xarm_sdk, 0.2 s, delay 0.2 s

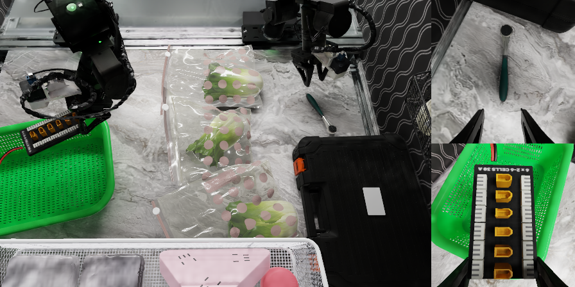R 388 -185 176, 41 -50 -76, -83 -55 -8, 70. L 217 391 79, 46 22 -86, 42 -91 -1, 45. Camera 677 113 716, -38 0 -92, 1 100 0
right.set_servo_cartesian([388.0, -184.6, 175.6, -173.8, -39.8, -60.7])
right.set_gripper_position(641)
left.set_servo_cartesian([216.9, 391.2, 78.7, -179.2, -30.9, 24.1])
left.set_gripper_position(413)

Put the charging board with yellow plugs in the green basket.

right.set_servo_cartesian([426.1, -227.1, 152.3, -175.2, -36.9, -75.3])
right.set_gripper_position(271)
left.set_servo_cartesian([225.9, 394.5, 84.5, -179.8, -33.9, 24.1])
left.set_gripper_position(409)
